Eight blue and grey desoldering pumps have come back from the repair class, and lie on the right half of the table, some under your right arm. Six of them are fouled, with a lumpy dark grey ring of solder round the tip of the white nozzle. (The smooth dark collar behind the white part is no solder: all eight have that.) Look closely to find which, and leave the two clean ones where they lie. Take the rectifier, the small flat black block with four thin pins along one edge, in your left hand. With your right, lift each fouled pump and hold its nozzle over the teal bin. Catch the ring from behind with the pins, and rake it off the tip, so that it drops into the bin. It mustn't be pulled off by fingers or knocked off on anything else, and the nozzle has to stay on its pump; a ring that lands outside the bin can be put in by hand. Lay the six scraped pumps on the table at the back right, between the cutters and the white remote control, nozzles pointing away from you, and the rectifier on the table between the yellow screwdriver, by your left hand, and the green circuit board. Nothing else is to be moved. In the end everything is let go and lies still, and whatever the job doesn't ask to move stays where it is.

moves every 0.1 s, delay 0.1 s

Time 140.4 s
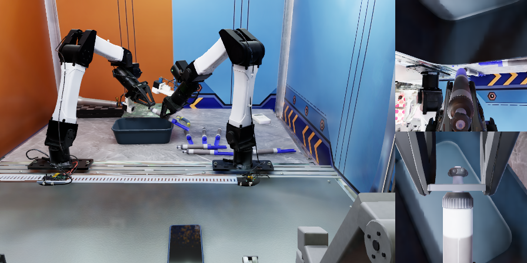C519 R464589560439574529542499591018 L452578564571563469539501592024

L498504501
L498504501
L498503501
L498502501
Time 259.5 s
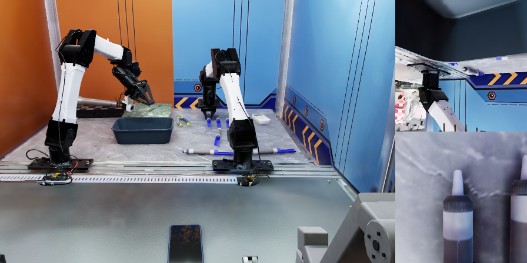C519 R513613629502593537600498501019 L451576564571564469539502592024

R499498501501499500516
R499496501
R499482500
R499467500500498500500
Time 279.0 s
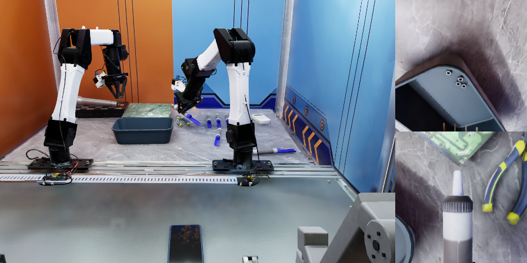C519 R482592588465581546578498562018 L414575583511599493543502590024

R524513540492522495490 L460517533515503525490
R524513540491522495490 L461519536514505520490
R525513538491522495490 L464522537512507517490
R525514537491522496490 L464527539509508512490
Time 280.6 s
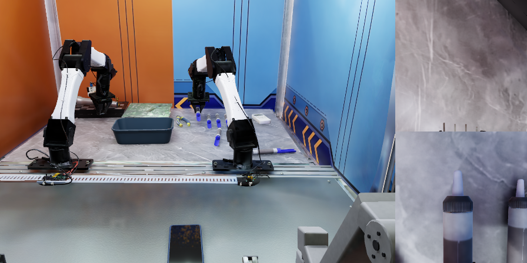C519 R500605629498591541600500504018 L385602613482597517568500573024

R506527498496503497490 L486518512504501504490
R506521499497502497490 L488515510504500503490
R507518498497502497490 L490515509504500503490
R507518497497502497490 L490516508504500503490
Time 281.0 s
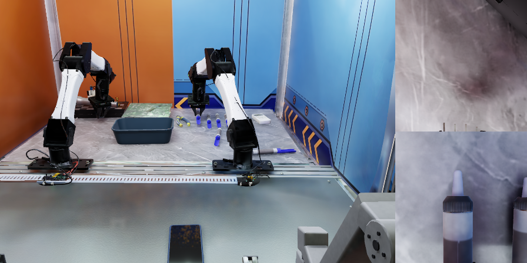C519 R500608629498591541600500503018 L383607614482597518570500571024

R507518496496502497490 L490515507504499503490
R506517497496502497490 L490514507504499503490
R505513497497502498490 L490513508504499503490
R504505499 L490513508504499503490
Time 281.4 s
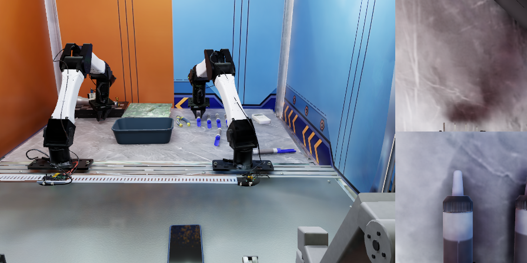C519 R501611629500592539600499503018 L383610614482597519571500571024

R502498500 L490510507503498503490
R502497500 L490507506503498503490
R502497500 L490505506503498503490
R502497500 L490503506504498503490
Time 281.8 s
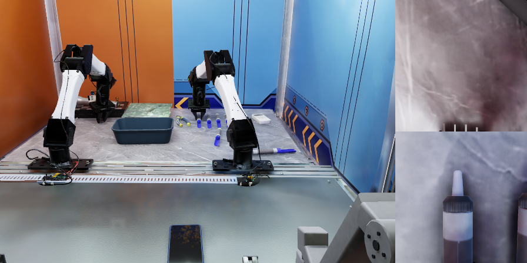C519 R501613628501592538600498502018 L383613615482597518571500570024

R502497500 L490503506504498503490
R502497500 L490503506504498503490
R502498500 L491502505503498502490
R501498500 L494500504
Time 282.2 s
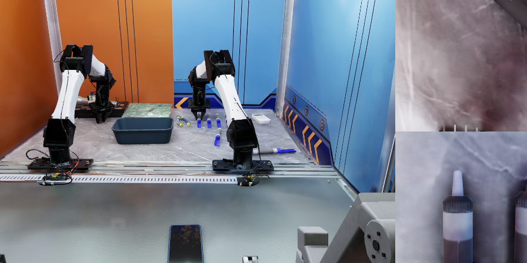C519 R502613628502593538600498501018 L382613615481596520570499571024

R499498500 L496500502
R499498500
R499498500
R499498500
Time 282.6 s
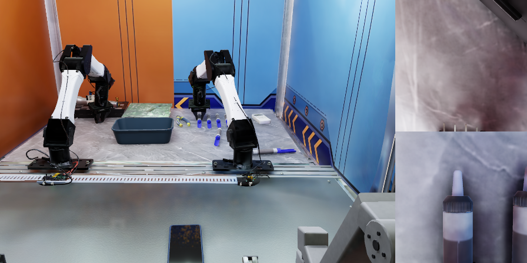C519 R502613628502593538600498501018 L380613616479595522570499572024

R499498500 L502500499
R499498501 L501500499
R499498500 L501500499
R499498500 L502500499
R499498500
R499498500
hold
hold
R500498501
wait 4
R499498500500500500519 L501498500500501500517
R499498500500500500519 L501497500500501500517
R499496501500500500516 L501496500500501500515
R499494502 L501494500
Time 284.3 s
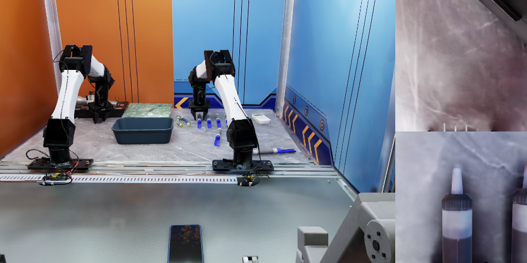C519 R502613628502593537600497501035 L380613616479595522570499572039

R499483503 L501483500
R499475501 L501472500
R499466500 L502461501
R500462497 L504453502
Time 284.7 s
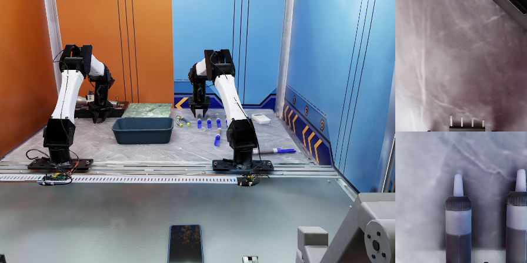C519 R502610628502593537600497501035 L380613615479596519570501572039

R500462489 L508451498503500500500
R500462484 L511449492503500499500
R499472486 L509456493504500499500
R498485490 L507464497505500499500
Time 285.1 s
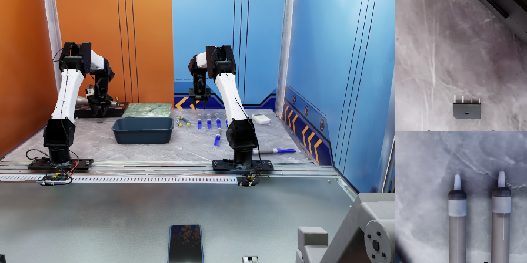C519 R502598627502592538600498501035 L381604614479596517570502572039

R498499493 L504473502505500499500
R498507494 L502479503505499500500
R497507495 L502480504505499499500
R497507496 L502480506506499499500
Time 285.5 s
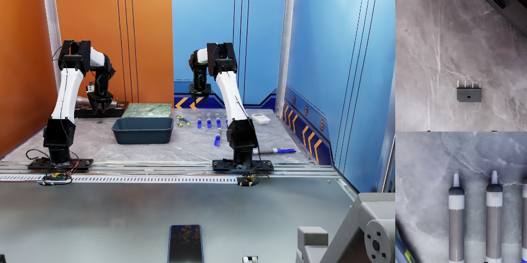C519 R503594626502592539600498501035 L382601613479596517570503571039

R498505497 L502480506505500500500
R499504498 L502484505505500500500
R498502500 L502491503
hold
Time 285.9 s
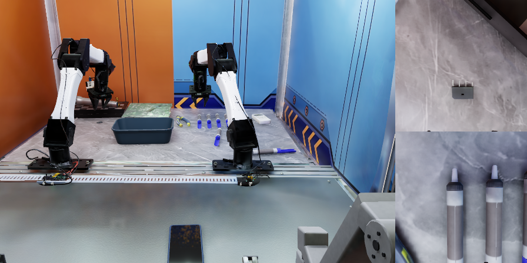C519 R503596625502593537600497500035 L382595614479595522570499572039

R498499502 L499505498
R498498502 L499506498
R498498502 L499506498
R498499501 L499506498
R498499501 L499506498
R498499501 L499506498
